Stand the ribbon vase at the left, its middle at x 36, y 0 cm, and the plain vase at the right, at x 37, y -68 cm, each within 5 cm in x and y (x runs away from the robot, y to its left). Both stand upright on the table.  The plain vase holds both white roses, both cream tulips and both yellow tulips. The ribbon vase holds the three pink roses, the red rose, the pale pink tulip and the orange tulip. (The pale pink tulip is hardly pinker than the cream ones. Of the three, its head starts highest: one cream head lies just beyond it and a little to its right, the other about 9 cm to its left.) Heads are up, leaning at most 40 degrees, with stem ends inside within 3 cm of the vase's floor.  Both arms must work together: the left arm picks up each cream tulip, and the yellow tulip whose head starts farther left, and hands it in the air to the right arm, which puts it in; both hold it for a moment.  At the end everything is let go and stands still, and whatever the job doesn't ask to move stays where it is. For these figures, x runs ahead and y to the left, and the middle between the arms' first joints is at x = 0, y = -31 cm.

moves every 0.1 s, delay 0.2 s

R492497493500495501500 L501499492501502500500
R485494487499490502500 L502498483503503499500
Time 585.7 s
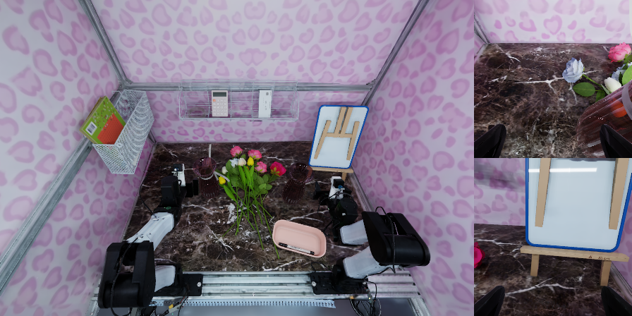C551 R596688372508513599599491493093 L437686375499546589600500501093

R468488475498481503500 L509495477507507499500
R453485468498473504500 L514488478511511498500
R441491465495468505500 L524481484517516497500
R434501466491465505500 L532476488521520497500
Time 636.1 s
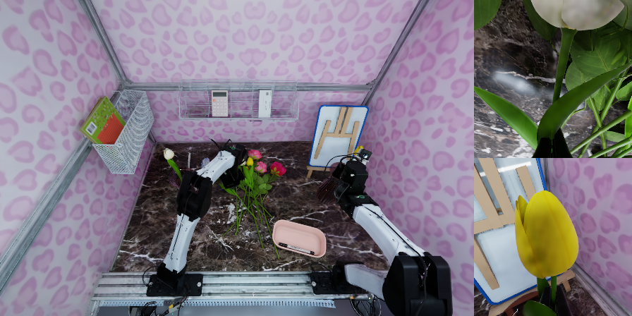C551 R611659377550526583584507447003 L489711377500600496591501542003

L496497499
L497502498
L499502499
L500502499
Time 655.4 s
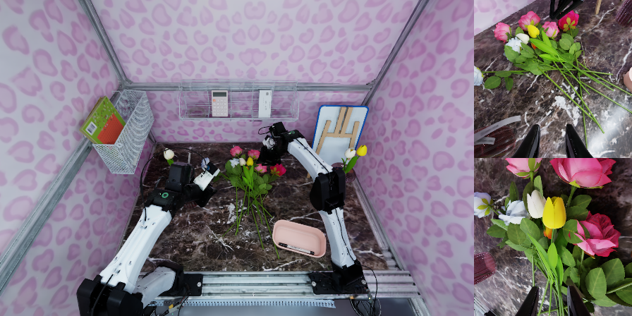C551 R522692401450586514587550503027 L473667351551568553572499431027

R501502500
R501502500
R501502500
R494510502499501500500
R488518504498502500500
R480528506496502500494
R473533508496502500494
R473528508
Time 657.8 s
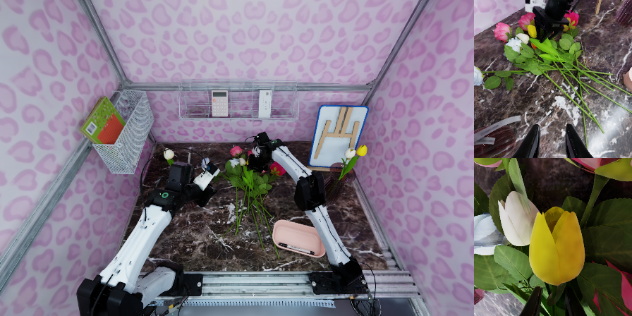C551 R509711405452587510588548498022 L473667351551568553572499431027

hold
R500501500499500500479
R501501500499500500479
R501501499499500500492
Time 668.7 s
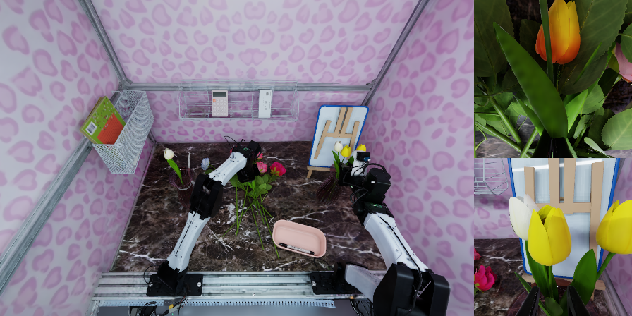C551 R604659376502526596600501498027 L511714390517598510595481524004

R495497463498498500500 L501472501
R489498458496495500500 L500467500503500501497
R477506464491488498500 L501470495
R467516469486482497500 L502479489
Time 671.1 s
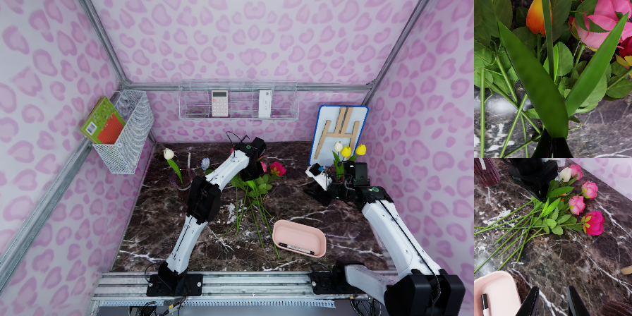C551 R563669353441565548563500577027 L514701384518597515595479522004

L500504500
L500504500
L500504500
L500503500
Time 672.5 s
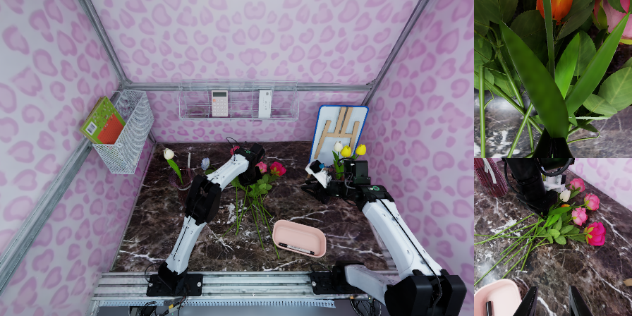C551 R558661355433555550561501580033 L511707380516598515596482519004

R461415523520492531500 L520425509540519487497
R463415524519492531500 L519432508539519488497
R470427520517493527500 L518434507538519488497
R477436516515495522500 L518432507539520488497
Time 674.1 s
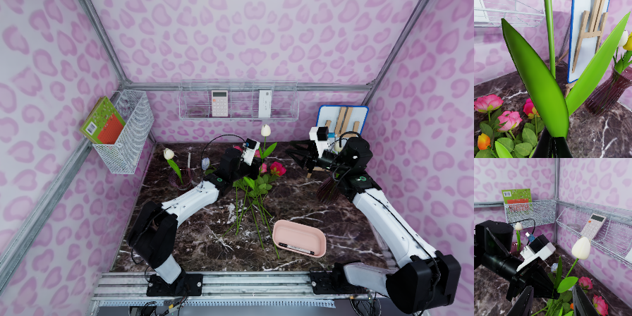C551 R539623366412502548548501588038 L523654379577522560564480426004

L504449486523511491497
L503462487517508494497
L502471489512505496497
L500475491510504497497
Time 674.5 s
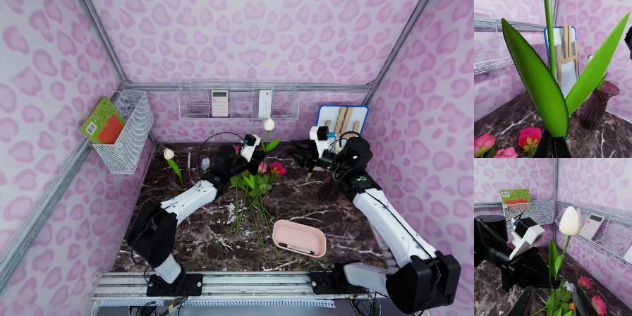C551 R539623366413502549549501587038 L524643378584505554554489417004

L499477492509503497497
L499477493509502497497
L499479494508502497497
L498482494506501497497
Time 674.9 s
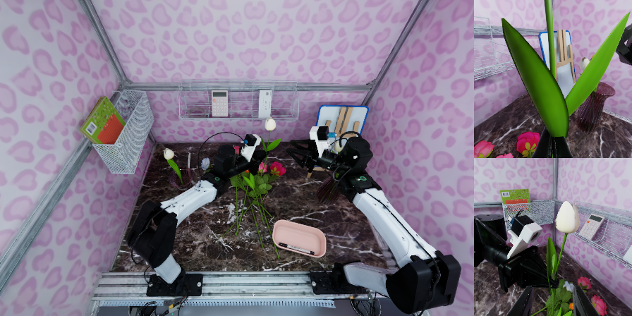C551 R539623366413502549549501587038 L525642377585503552552491415004

L498486495504501498497
L498492498
L500500500
L500505502
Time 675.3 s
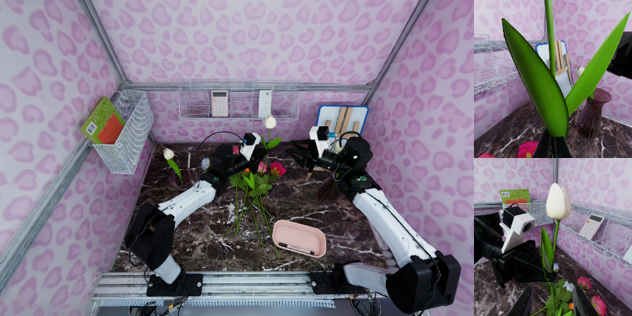C551 R539623366413502549549501587038 L524636375586497551551496414004

L501505502
L501505502
L501505502
L501505501
L501504501
L501505502
L501504501
L501504501
R489499505498500502500 L500504501
R478498511496500503500 L500504501
R466497519495500503500 L500503501
R461500526494501504500 L501503501
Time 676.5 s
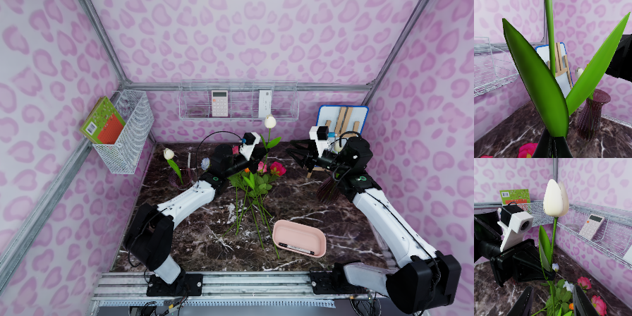C551 R537621366413502548548502587038 L524636375586497551551496414004

R465503528495502503500 L500502501
R469505526496503502500 L500502501
R476502521498503501500
R481500517500503501500
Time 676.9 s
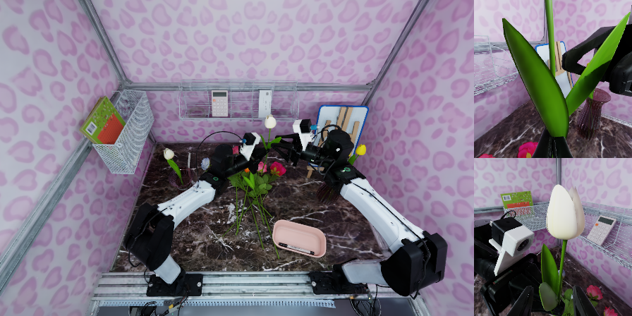C551 R525622373412503547547507588038 L524637375586498551551495414004

R488501512
R493503509
R496503507
R496502505
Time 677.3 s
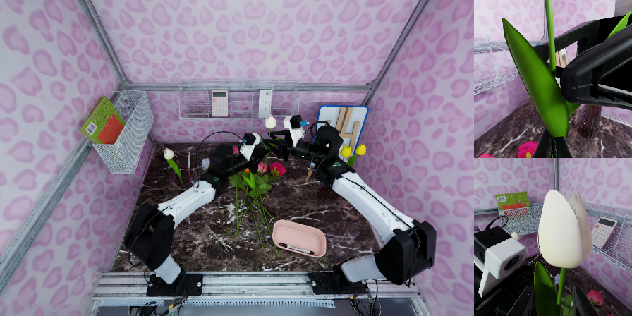C551 R521621376413503548549507587038 L524637375586498551551495414004

R496503504499500501488
R496504504499500501488
R496504504499500501482
R497501502500500501489
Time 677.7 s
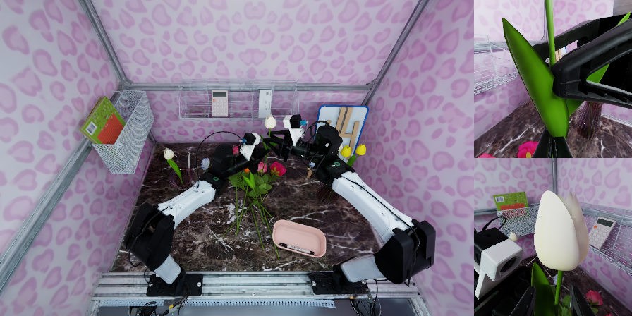C551 R520621376413503549549507587027 L524637375586498551551495414004

R499500501500500501479
R500500500500500501484
R500501499500500500495
R499501498
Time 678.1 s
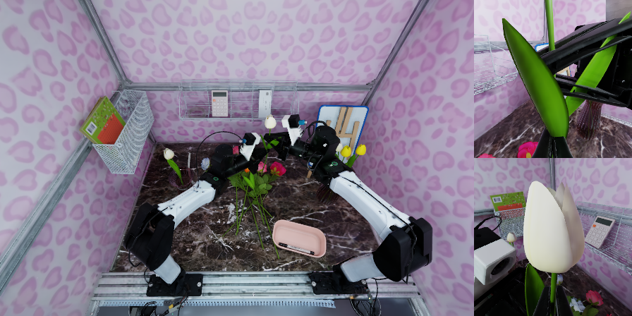C551 R520622378413503550550508586004 L524637375586498551550495414004

R499501498
R499501498
R499501498
R500501498
R499501498
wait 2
L500499500500500500524
L500499500500500500524
L500499500500500500518
R501502500 L501500500
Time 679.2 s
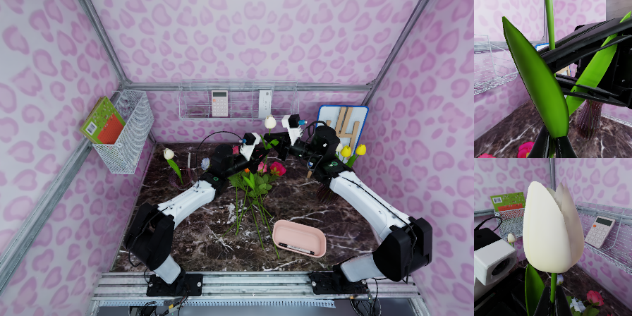C551 R520621377413502550550508586004 L524637375586498551551495414026

R501503500 L490499494
R501502500 L480497488
R513500495 L472498483498498501500
R524498491499501499497 L469491479498498500500
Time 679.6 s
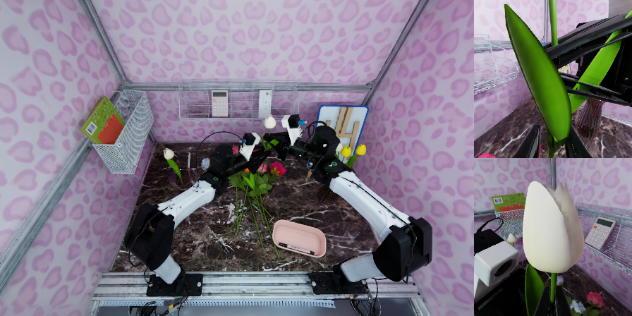C551 R520622377413502550550508586004 L522639376586500552552494415026

R546487488498507498497 L476495482494496501500
R564473487497512496497 L483508489487494503500
R573463491496518494497 L489527498478490507500
R575461496494521492497 L491540503472486509500
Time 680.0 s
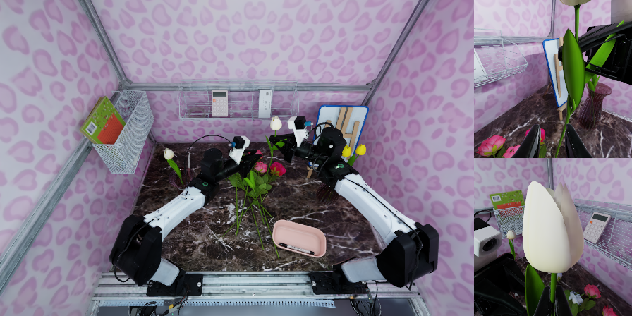C551 R531620376416504555555509583004 L514638371583503555555492417026

R575464503492524491497 L492542505469483510500
R577473508488527491497 L494537506469482510500
R579484513486530491497 L496535509469482510500
R581492518485533491497 L495542510468482510500
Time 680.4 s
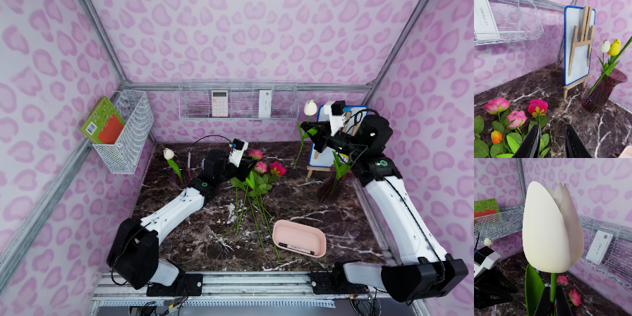C551 R555603376432508573573505568004 L511650374573527563568476431026

R581506522485534491497 L494549509466481511500
R581514522485535492497 L494550506465482511500
R569519517488530494497 L495546505466482511500
R557516513491525495497 L495544504466482510500
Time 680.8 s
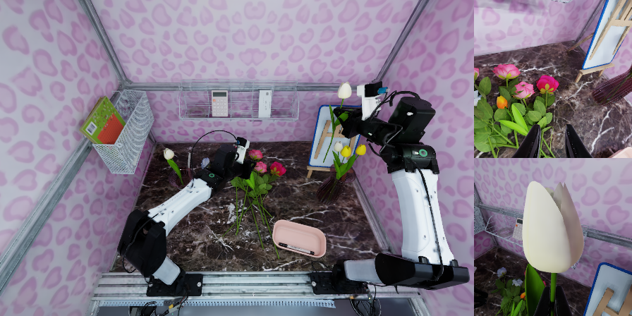C551 R579597382459519589591503541004 L511663378558553561581465453026

R536512506495517496497 L495544502466482510500
R521504503497510497497 L495545500465483511500
R512500500499506498497 L495545499465483511500
R509499500499504498497 L493545497464483511500
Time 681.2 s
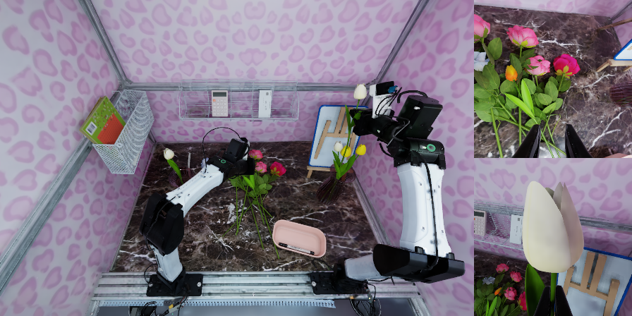C551 R590601386477527594597502523004 L511676383544575549590462479026

R508499500500503498497 L492544495465483510500
R507498500500503498497 L490543493465484510500
R507498500 L488535490469486509500
R505498500 L489528487473489508500
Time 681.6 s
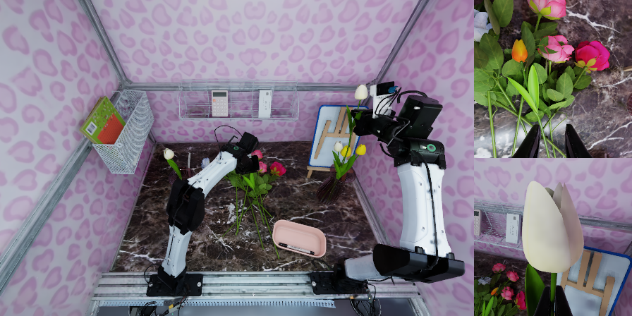C551 R592602386479527594598501522004 L513689388531590530594467504026

R503499500 L490516482480493506500
L492507481486496504500
L493502482491498503500
L495500487494499502500
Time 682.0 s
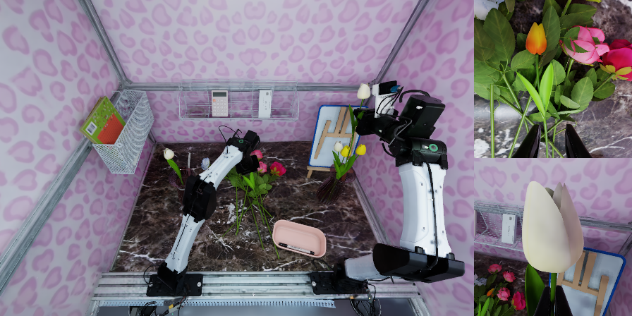C551 R593601386481527594598500520004 L511696388524596515595474518026

L497499490496499501500
L498499491496499501500
L498498493497499500500
L499498495
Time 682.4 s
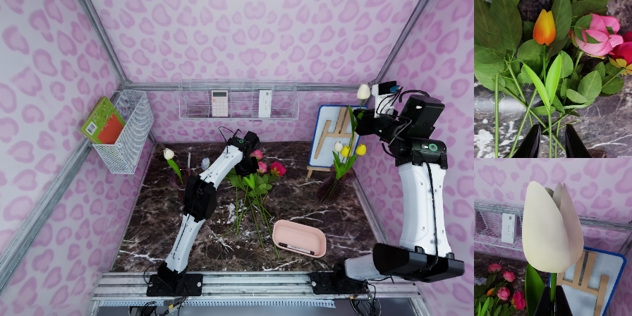C551 R593601386481528594598500520004 L510696386522597512595476520026

L500497497
L500497499
L500497499
L500497500
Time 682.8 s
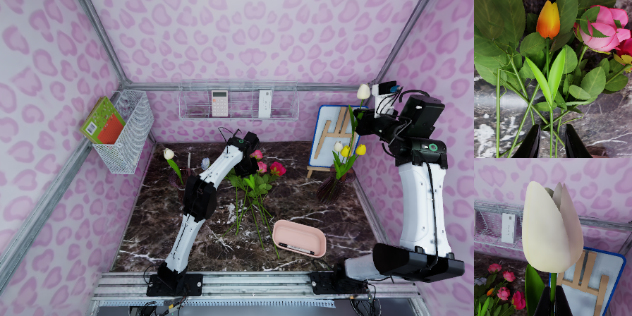C551 R593601386481528594598500520004 L510696385522597510595476521026

L500497500
L500497500
L500497500
L500497500
L500498500
L500498500
L500498500
L500498500
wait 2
L501500502
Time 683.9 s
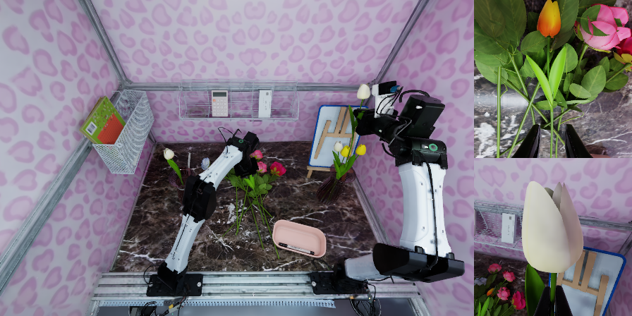C551 R593601386481528594598500520004 L509696384522597510595476521026

L501500502
L501500502
R501513498 L503511501500499500500
R502526497500500501497 L506521500499498500500
R504543494 L508534499497497500492
R504546492502500502497 L510539500497496500492
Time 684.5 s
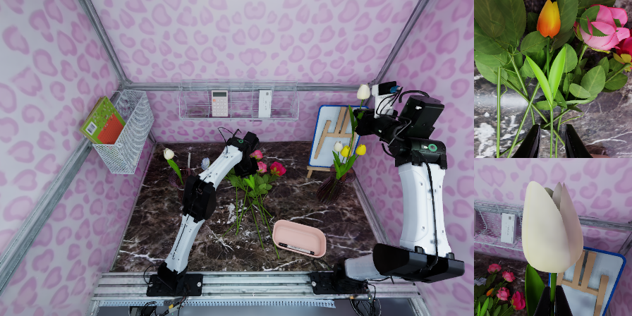C551 R594605386481529594598501519004 L509698384522597509595476521026

R504547490505499501497 L512540502497497500495
R503547490507498500497 L513543502496498501500
R504550491508498500497 L511544501495499502500
R505554491507498500497 L509546499494499504500
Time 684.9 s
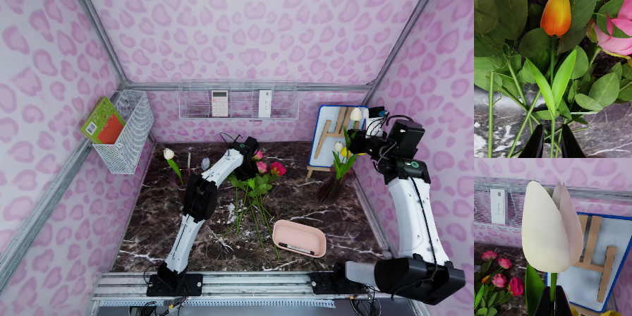C551 R596626383483533593598503517004 L511704385523597510594476525019

R505554492507497499497 L507538499494499503500
R504551492508497499497 L507530500496500502500
R502537494508497498497 L506522500497500502500
R500526495508497498497 L504518500
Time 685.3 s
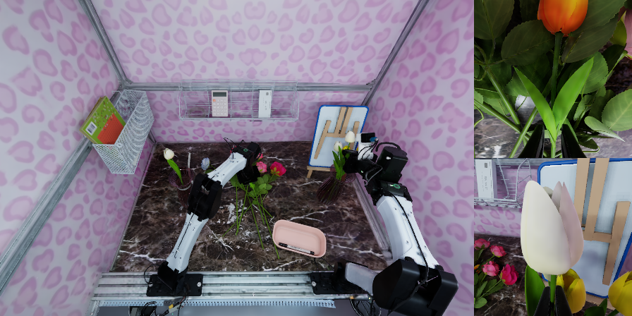C551 R600649379483533593599505516004 L513714385520598505594479526019

R499514496508497498497 L504516500
R498513496507497498497 L502517498497500502500
R497511496504497498497 L501518496497500502500
R496508496502497499497 L501519494496500503500
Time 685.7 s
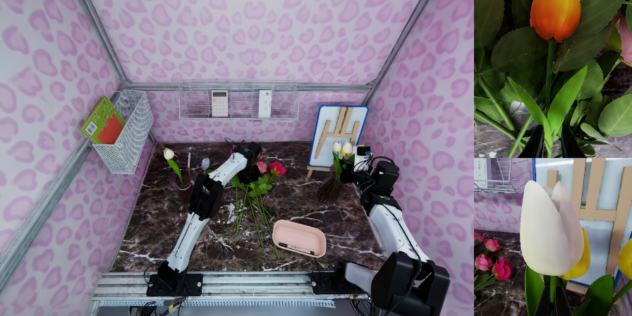C551 R601657378483528594599503517004 L513713386521597507594478526019

R496508496 L500519495496500503500
R496508496 L500519495496500503500
R496508496 L500517495496500502481
R496508496 L500511496498500502481
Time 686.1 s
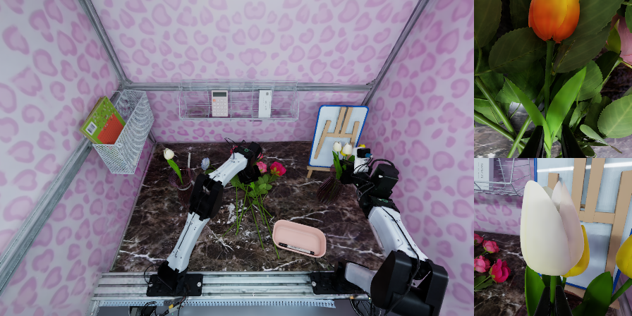C551 R601657378483526595598502517004 L514715386521598505594479526019

R496508497 L500494498500500501495
R497504498 L500484498
L500473499502500501500
R499498499 L500465499
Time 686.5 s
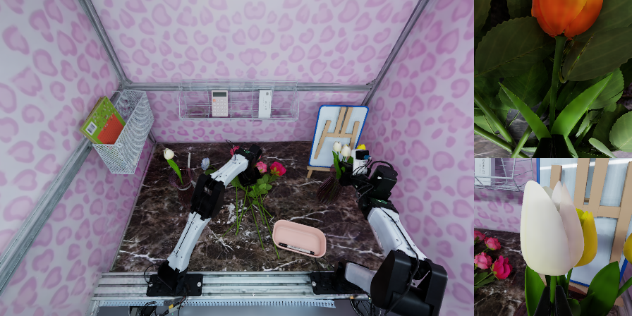C551 R600660378481527594598502519004 L514717385519598503594480527003

L494470497
L489474494502500501498
L481482490
L477480489
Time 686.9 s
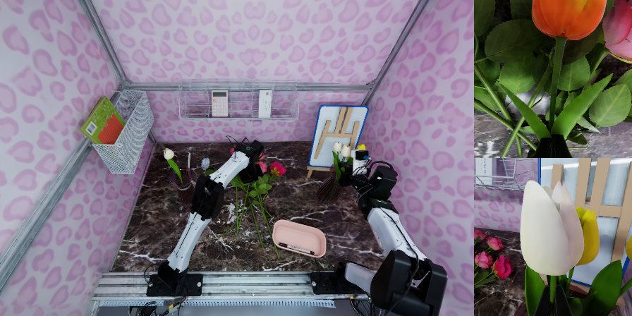C551 R600660377481527594598502519004 L515711385520598504594480526003

L484476496505500499498
L492474506508500497498
L496478511508500497498
L495483509506501498498
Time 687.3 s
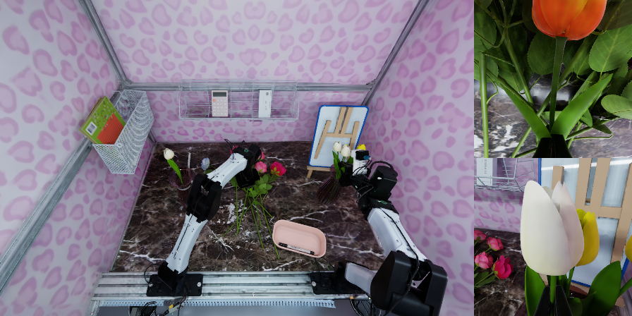C551 R600660377481527594598502519004 L510710379517599501595483527003

L495484507505501499498
L494484507505501499498
L495485506504500499498
L497487505504500499498
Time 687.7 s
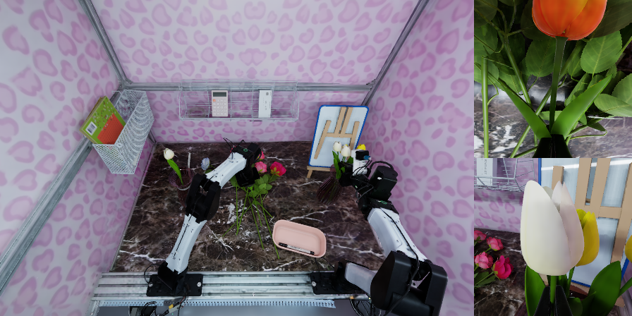C551 R600660377481527594598502519004 L510709380518598503595482527003

L499493502
hold
L501504499
L501504499
